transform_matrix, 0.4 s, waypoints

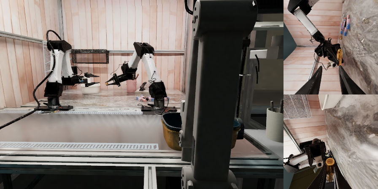R 353 68 108, -17 93 -34, -4 -35 -94, 19. L 308 128 143, 19 -98 0, -2 0 -100, 41. Camera -974 -237 278, 98 3 -19, 3 -100 0
right matrix: 0.985 -0.036 -0.168 0.353 0.145 -0.350 0.926 0.068 -0.092 -0.936 -0.339 0.108; gripper: 0.019
left matrix: -0.982 -0.018 0.187 0.308 -0.187 -0.003 -0.982 0.128 0.019 -1.000 0.000 0.143; gripper: 0.041

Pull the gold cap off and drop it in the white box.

right matrix: 0.987 0.018 -0.160 0.352 0.158 -0.292 0.943 0.073 -0.030 -0.956 -0.291 0.137; gripper: 0.000
left matrix: -0.985 -0.017 0.169 0.308 -0.169 0.000 -0.986 0.128 0.016 -1.000 -0.003 0.142; gripper: 0.040
